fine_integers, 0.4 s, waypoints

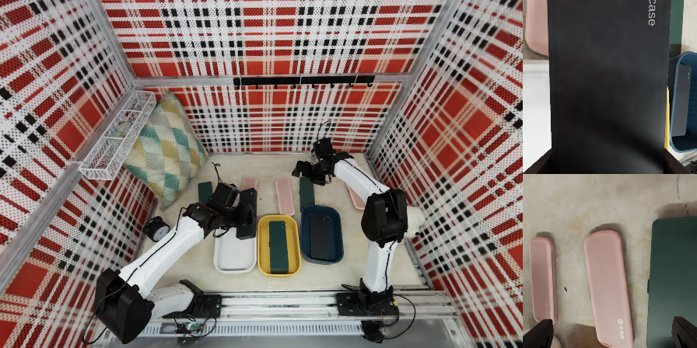R 472 -128 145, 37 38 -85, -7 -90 -43, 87. L 254 115 179, 37 -44 -82, -4 -89 46, 68. Camera -118 54 888, 64 0 -77, -1 -100 -1
47216,-12787,14476,-26618,2153,-4921,8686,25437,11504,17926,26092,770,5192,6772

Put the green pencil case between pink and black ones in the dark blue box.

44482,-16201,9202,-31142,1899,-5473,8712,19515,15765,11650,31067,653,5396,5196
